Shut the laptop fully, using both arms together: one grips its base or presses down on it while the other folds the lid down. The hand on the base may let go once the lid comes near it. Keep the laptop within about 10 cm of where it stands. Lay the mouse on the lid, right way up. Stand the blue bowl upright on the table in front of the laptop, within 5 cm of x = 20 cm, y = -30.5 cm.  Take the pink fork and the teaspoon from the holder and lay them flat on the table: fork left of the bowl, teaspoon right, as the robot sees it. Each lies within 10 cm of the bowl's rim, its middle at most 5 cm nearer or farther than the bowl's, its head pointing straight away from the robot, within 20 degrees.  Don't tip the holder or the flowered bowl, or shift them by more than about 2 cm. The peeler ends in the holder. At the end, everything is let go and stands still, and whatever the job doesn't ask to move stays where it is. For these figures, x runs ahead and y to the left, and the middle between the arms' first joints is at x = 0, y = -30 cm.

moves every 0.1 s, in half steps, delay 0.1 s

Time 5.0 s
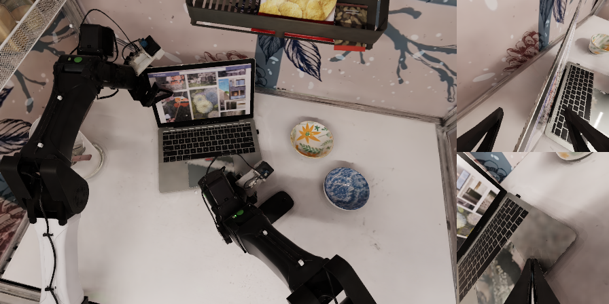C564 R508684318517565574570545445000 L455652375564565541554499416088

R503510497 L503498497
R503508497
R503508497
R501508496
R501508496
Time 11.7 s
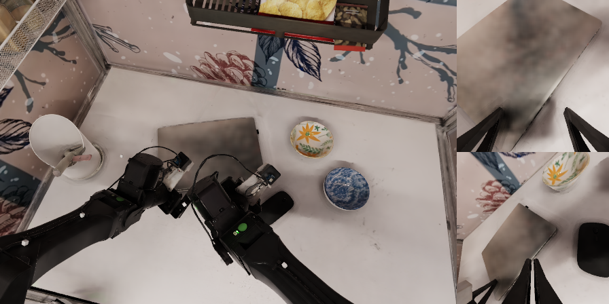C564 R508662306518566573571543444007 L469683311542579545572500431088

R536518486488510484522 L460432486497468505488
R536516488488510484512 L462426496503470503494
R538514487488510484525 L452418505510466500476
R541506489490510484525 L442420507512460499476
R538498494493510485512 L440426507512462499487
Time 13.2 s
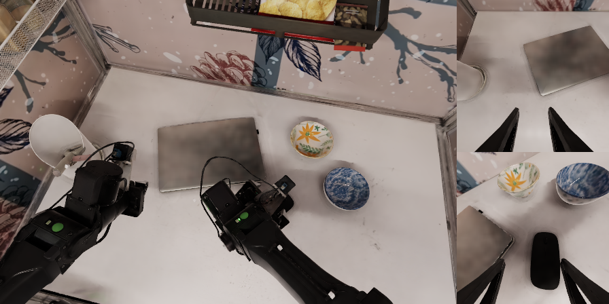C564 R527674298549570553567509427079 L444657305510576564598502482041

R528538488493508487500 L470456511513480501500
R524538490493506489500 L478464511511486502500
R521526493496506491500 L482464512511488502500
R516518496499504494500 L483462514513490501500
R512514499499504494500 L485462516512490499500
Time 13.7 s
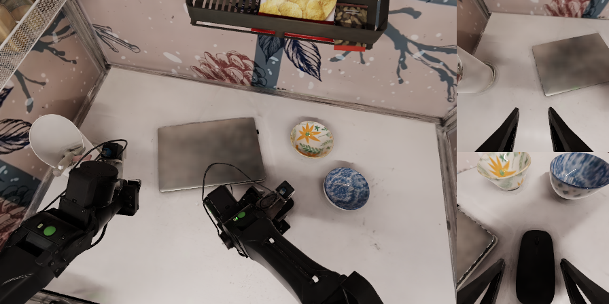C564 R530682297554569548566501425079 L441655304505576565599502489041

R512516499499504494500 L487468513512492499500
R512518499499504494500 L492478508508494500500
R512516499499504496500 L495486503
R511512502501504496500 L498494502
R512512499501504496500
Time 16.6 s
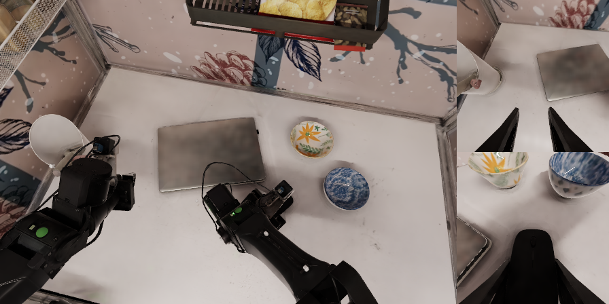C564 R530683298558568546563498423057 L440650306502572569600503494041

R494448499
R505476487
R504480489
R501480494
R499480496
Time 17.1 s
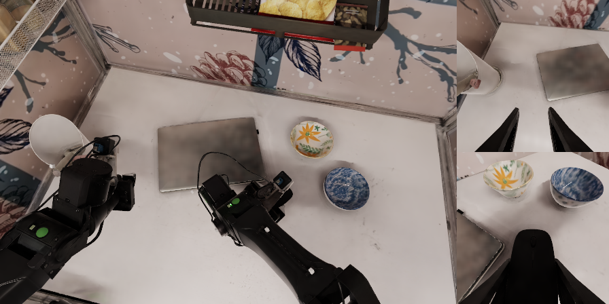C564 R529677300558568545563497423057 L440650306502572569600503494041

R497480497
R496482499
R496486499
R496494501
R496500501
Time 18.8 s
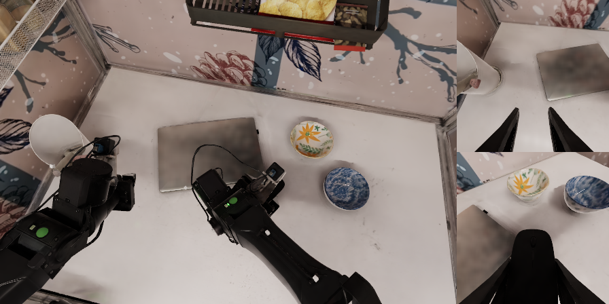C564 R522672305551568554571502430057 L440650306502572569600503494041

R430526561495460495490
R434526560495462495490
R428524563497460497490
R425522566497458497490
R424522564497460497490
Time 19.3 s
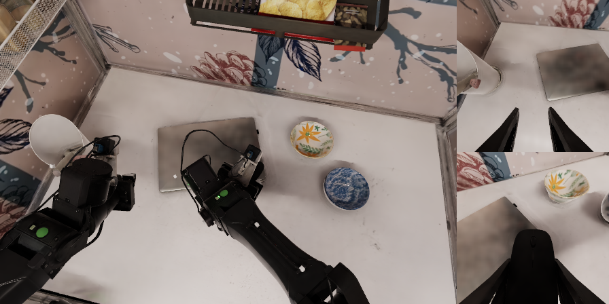C564 R511672316539568562585500447057 L440650306502572569600503494041

R421522567499460496490
R419524568499458496490
R418524566499458496490
R425530560498460498490
R434534552498464498490
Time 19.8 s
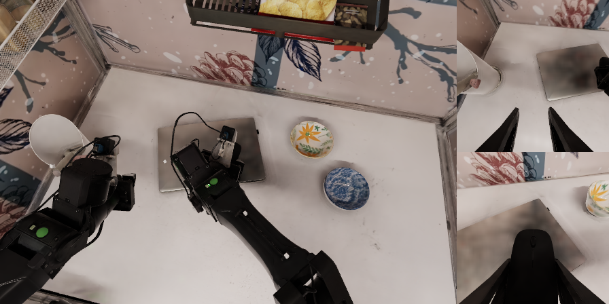C564 R497672328524568569595499468056 L440650306502572569600503494041

R445536545498468498490
R455536539500474498490
R470540529500480498490
R481542523500486500490
R488542519500488502490
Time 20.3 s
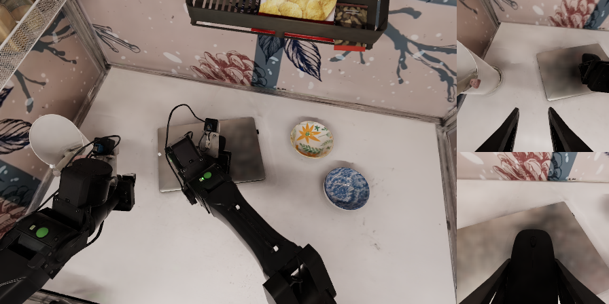C564 R489675333514569571599498483056 L440650306502572569600503494041

R490542519502490502490
R492546518502492502490
R495552515500492500490
R497552515500492500490
R499552513500494500490
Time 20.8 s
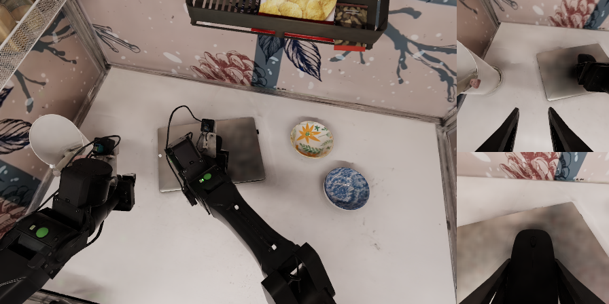C564 R487677334510568572599499488056 L440650306502572569600503494041

R500550510
R501542512
R501538512
R503538512
R502540510
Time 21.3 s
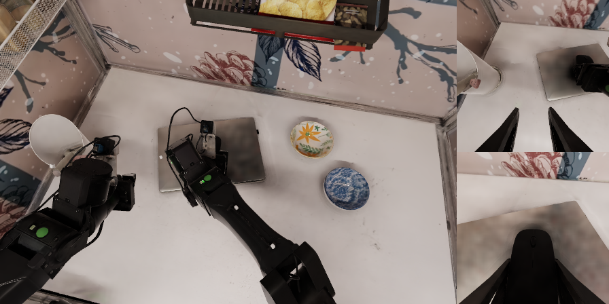C564 R486678334508568573599499490056 L440650306502572569600503494041

R504536507
R503526505
R501506506
hold
hold
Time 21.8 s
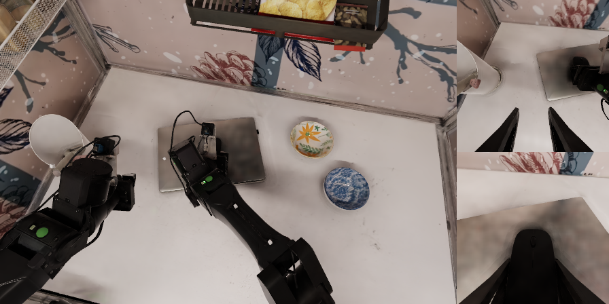C564 R487683336508568573600499490057 L440650306502572569600503494041

hold
hold
R500502498498500500522
R500502498498500500522
R500502498498500500515
hold
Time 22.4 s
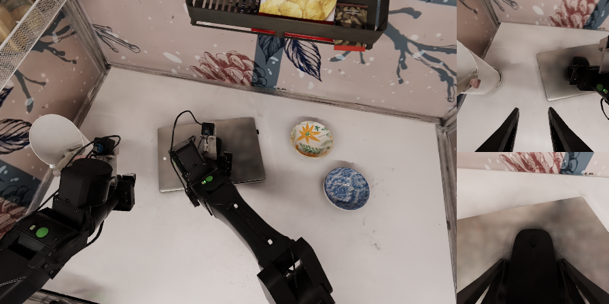C564 R486683336508568573600499491077 L440650306502572569600503494041

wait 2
R502482498498498498500
R500466498495498497500
R509438496490496494500
R517414494488496494500
R546428477483494489491
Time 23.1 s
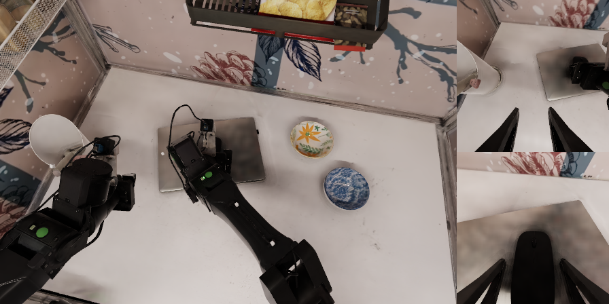C564 R486678336507570571600498492077 L440650306502572569600503494041

R571450461479492488491
R570466457481492488495
R571454461486492493490
R568446464491490496490
R573454459488490494495
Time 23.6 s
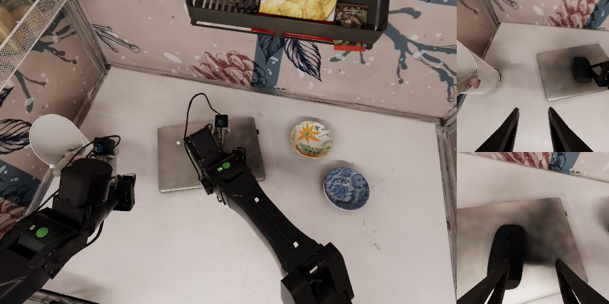C564 R499675330511579560599490495062 L440650306502572569600503494041

R575452460491490496490
R574450463491488498490
R575454460491488496494
R574454463491488496492
R575458460491488496492
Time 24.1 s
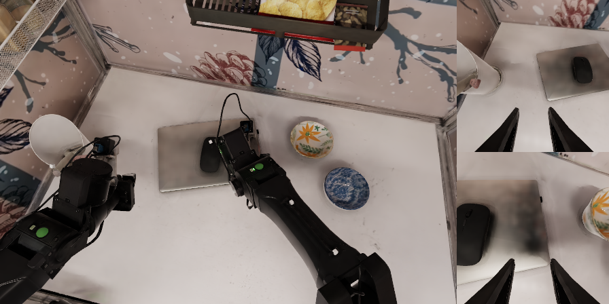C564 R516673322513585551599485500048 L440650306502572569600503494041

R574462457488486494500
R576464454488486494500
R576464454488486494500
R577466452488486492500
R577468452486486493500
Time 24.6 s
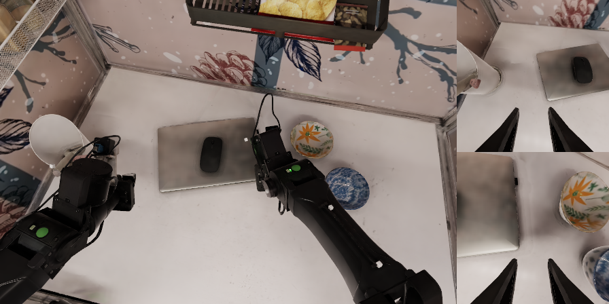C564 R533671315514589542598481507042 L440650306502572569600503494041

R577470452486486493500
R577472450486486493500
R578474447484486493500
R578476447484486491500
R568478454486486493500
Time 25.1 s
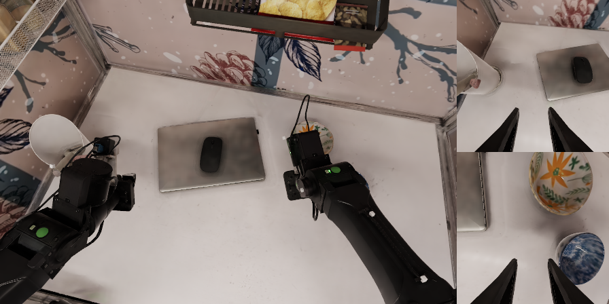C564 R550670308517593533597478513042 L440650306502572569600503494041

R562492457486486493500
R557502462486486493500
R540500470491488496500
R528506479493488497500
R516512488495490497500
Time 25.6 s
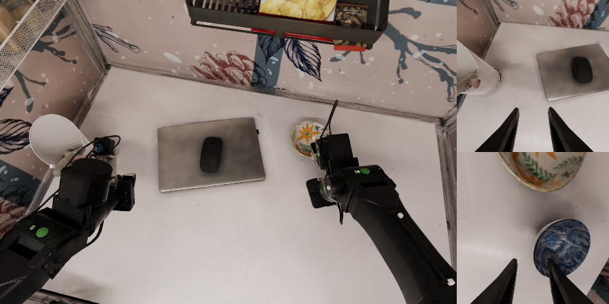C564 R562672303520595524595476519042 L440650306502572569600503494041

R513516493498492498500
R510522498498494498500
R508526498498494498500
R504528499
R502526498
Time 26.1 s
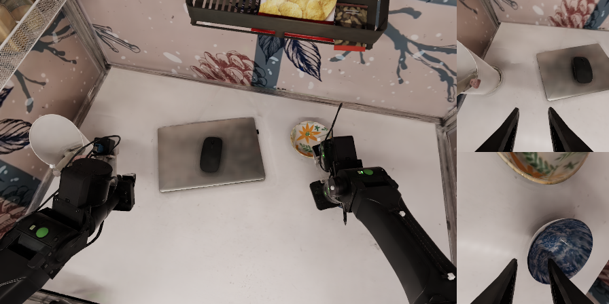C564 R565675303520595523594475523042 L440650306502572569600503494041

R502522500
R504520499498498498500
R504522499
R503516497
R502508498
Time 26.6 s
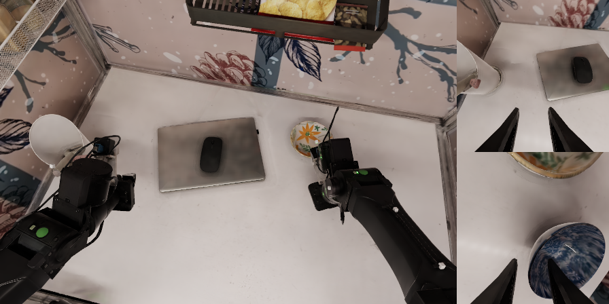C564 R565680303520596522594475524042 L440650306502572569600503494041

R501502496
R501500496
R501500494
R501500494
R501502494
R501500496
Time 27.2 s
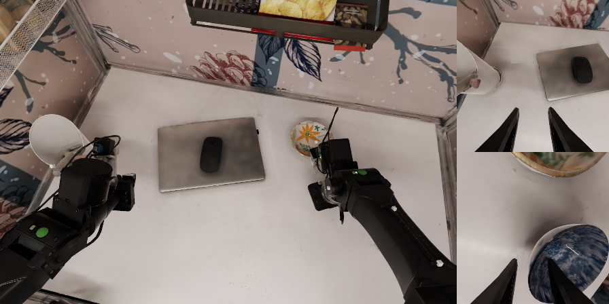C564 R565681303520596522594475525042 L440650306502572569600503494041

R500496498
R500494500
R500494500
R500492500
R500492502
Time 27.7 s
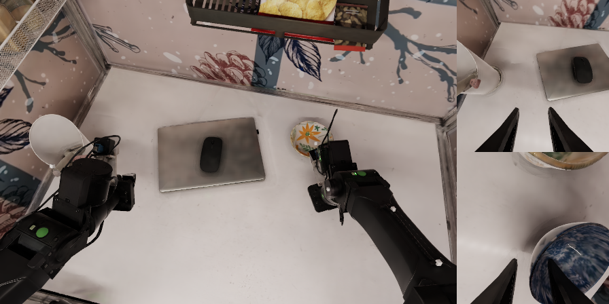C564 R566681303520596521593475525042 L440650306502572569600503494041

R500492502
R500492502
R500492502
R500492502
R500494502
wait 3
R500498500500500500460
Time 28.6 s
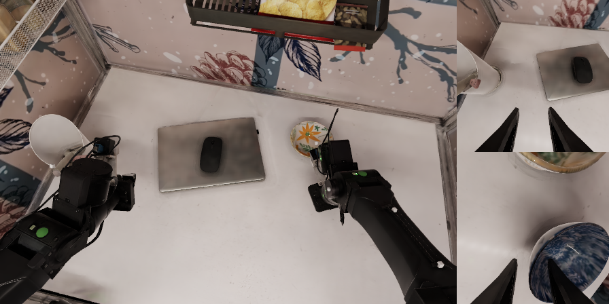C564 R566680303520596522593475525042 L440650306502572569600503494041

R500498500500500500460
R500498500500500500481
hold
R498502498498500502496
R498500500500500502495
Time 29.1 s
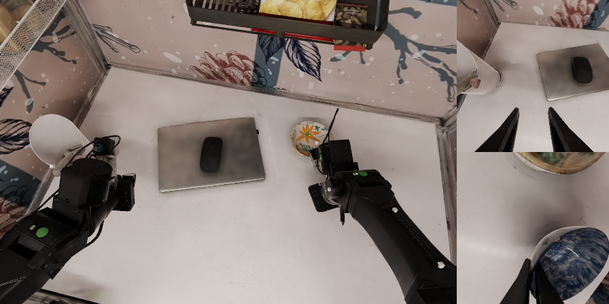C564 R566680303521595522593474526005 L440650306502572569600503494041

R495484497
R490468494
R483434489
R477402491
R480412501506500501496
R484440504506500499496
R494478499
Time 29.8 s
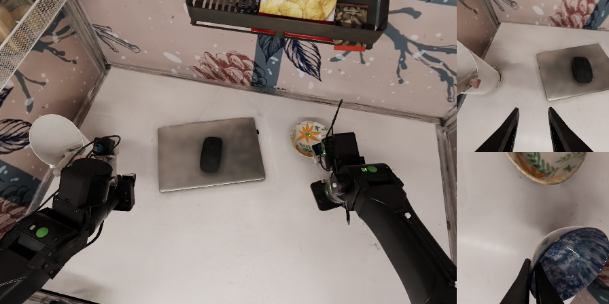C564 R564669301519596522593475526005 L440650306502572569600503494041

R497498497
R497498503
R497496507
R498496509
R500496508
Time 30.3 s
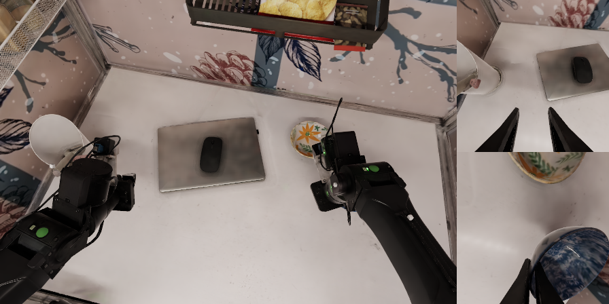C564 R563668300519596520594476526005 L440650306502572569600503494041

R502498508
R501500506
R501502504
hold
hold
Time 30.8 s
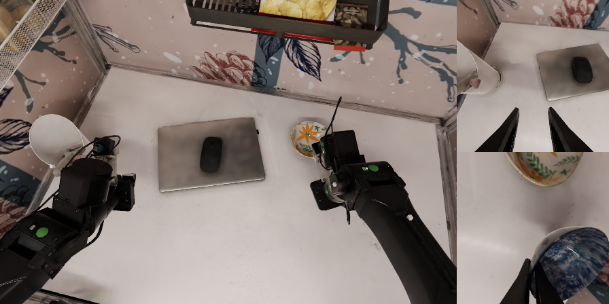C564 R563667300520596521593475525005 L440650306502572569600503494041

hold
hold
hold
hold
hold
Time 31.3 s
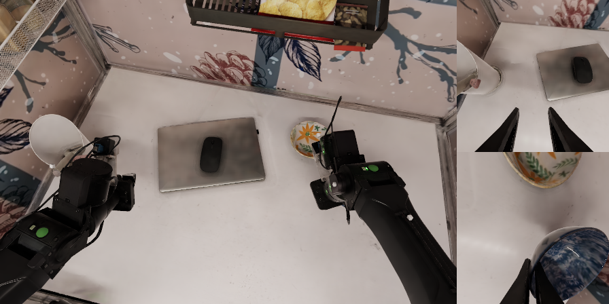C564 R563667301520595522593474525005 L440650306502572569600503494041

hold
R485504489 L496498501499494494500
R468504478500496500496 L494498501498488490500
R448504461500492500496 L490496502496478480500
R436506445498490500495 L486494503492470475500
R450494450500494502496 L488494503493472477500
R451484456504496501496 L491492504492472475500
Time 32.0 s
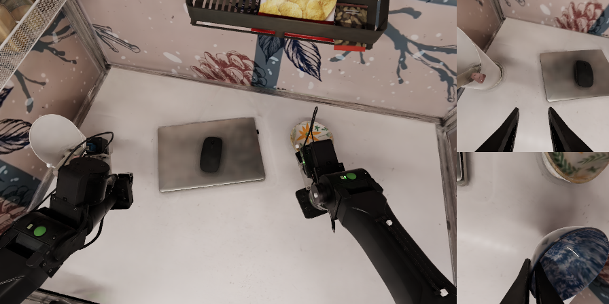C564 R554671296520596520592475531005 L438650306500573568600496503041

R451484454506496501495 L492494502492470473500
R452490449 L490494502492472473500
R444494445502494502495 L490494502492470473500
R444494445502496502495 L490494502491468471500
R454494449502496502495 L492494502490470474500
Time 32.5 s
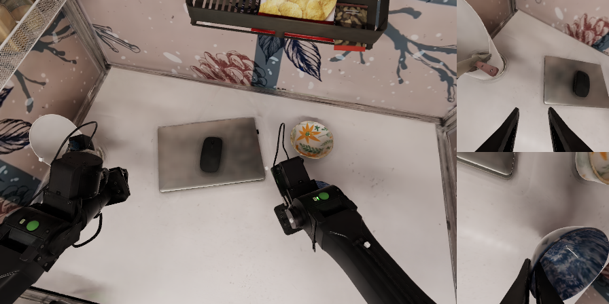C564 R541671288518596523590475536005 L435649307499575566596483521041

R451494446502496500495 L490494502490470474500
R448494444502496500495 L490494500490468474500
R455494447 L490496500490472476500
R453496445502498500495 L490498500490470474500
R454496443500498500495 L490498500489468472500
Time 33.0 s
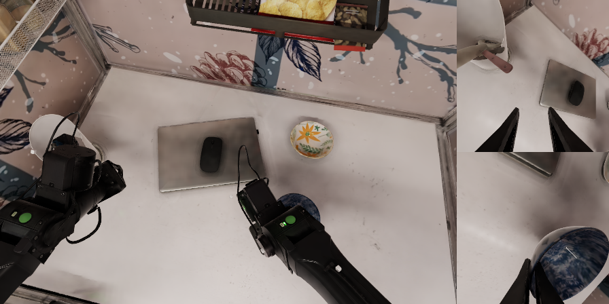C564 R527671280516596525587475542005 L433649307498578563587471539041

R461496445 L492496500490470474500
R458496442500498498495 L492496500492470473500
R458498440499498496495 L490496500490470474500
R463498445 L492496500490472476500
R461502443497498497495 L492496500490470474500
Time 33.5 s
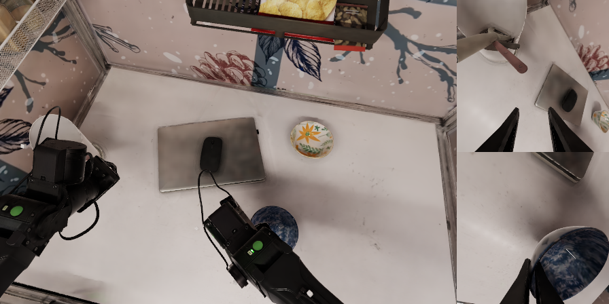C564 R513671271513595527585475547005 L430648307498580559573461555041

R459504448497498497495 L492496500489470472500
R463504453 L490496500490470474500
R454508453499498494495 L490496500489468472500
R452510451499498494495 L491496498489466470500
R466508460499500494495 L493498497490472474500
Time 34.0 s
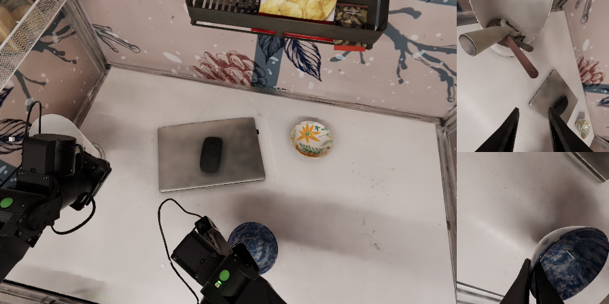C564 R501672261510595528583476551005 L427647308500583556555453569041

R471514463499498494495 L491498498489470472500
R476520466499498494495 L489498498487466470500
R484536475498496492495 L485496499486460466500
R490550482499494494495 L485494499486458464500
R503538493 L487496497485458462500
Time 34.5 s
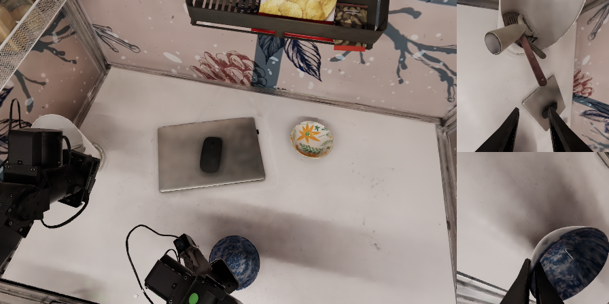C564 R492677254510596528580476555005 L424646308502585553531449580041

R514524497 L489498496485458460500
R518514496499500494496 L485500505485460462500
R521510493498500492496 L478504513486464466500
R523512493498500490495 L486504511490476476500
R525512492498500490495 L491506512492486481500
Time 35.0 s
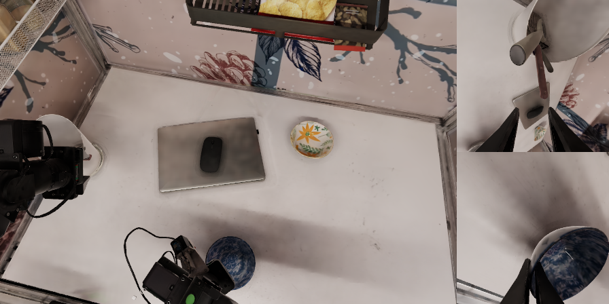C564 R490679254508595529580476555005 L419646310506587549500451587041

R521510493498500492495 L493504514493492487500
R516506496499500494495 L487504517493494489500
R510502498 L489504515496494493500
R507502496 L491502512496496493500
R505502497 L493500516499496494500
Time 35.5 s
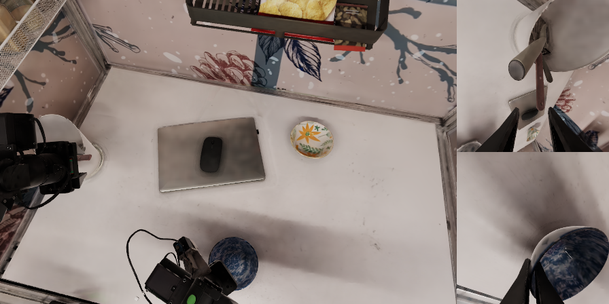C564 R492680254511595529579474555005 L416647313508588547492453588041

R505500497 L490500519499496494500
R503502497 L490500519499498494500
R503500495 L493498516
L499496513
L502496508
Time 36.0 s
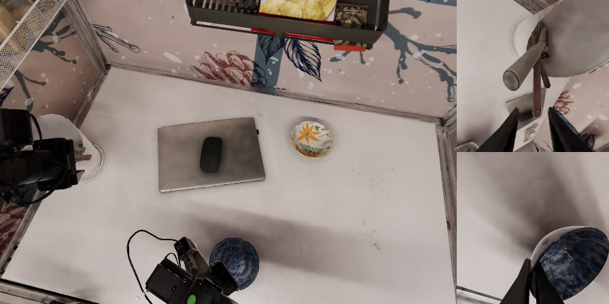C564 R493680254512595529579473555005 L414648315509588547489454588041

L502496508
L502496508
L501496506
L501498504
hold
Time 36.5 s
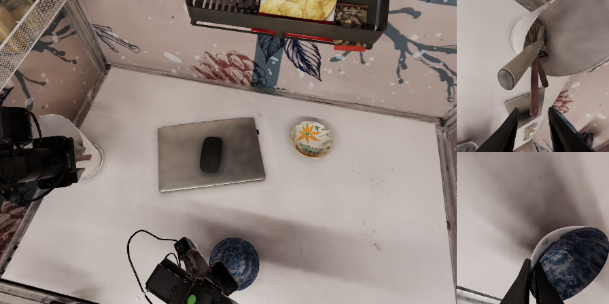C564 R493680254512595529579473555005 L414648316510588547489454588041

hold
hold
hold
hold
R498500500498500502531 L503508503499498504500
R498500500498500500531 L504514509500498508500
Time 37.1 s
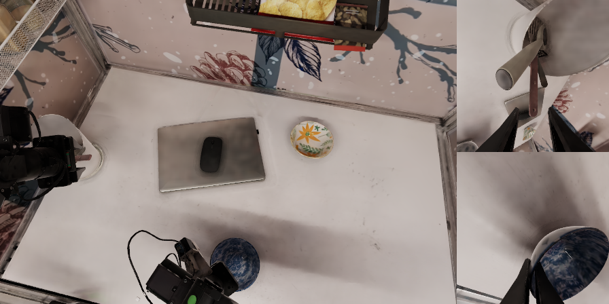C564 R493681253512595528579473556009 L414648316510588547489454588041

R495482497500502502522 L507524515500498508500
R489462496505502503500 L507534521501498506500
R490434494508504506500 L504540520
R490406492511504512500 L502546518
R489416496511504512500 L503536514
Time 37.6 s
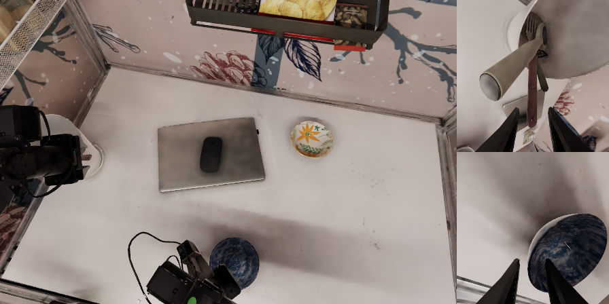C564 R495678251514596526579474555035 L415652319509588547490454588041

R516428507510504510510 L502522510
R542444515508506506510 L501514504
R542462515507504503505 L500512502
R558472522507504503512 L502512498
R563482525507500503512 L501514496
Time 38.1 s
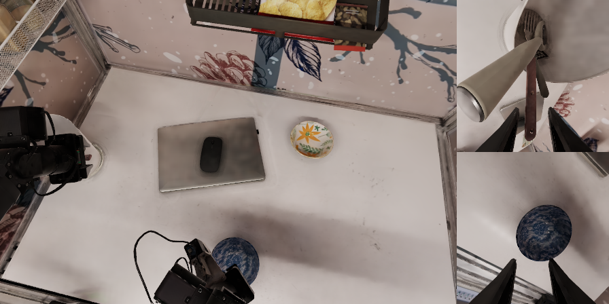C564 R500666250509595529582477552047 L415654320509587548490453588041

R575486530507500503506 L501510496
R572478537510500506512 L500504498
R568478538510498508512
R568480536510496508507
R568482536510496508512
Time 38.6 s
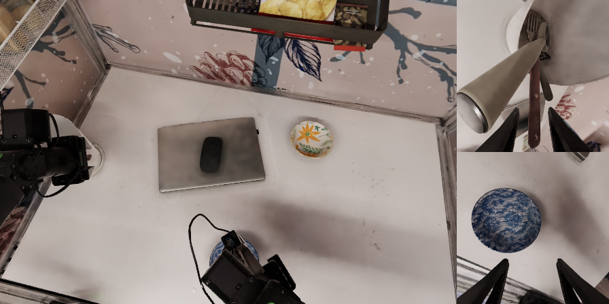C564 R518663253510595529584477548068 L415655320507588547489453588041

R566480538510496508512
R564480539510496506506
R566482538510494506508
R568482538510494506507
R568482538510494506500
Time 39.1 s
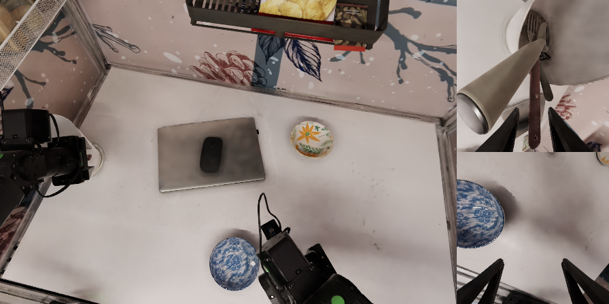C564 R535661258508595530587479545084 L415655320507588547489453588041

R566480538510492506500
R567482540510492506500
R568482538510492506500
R568482540512492506500
R568480540512490508500
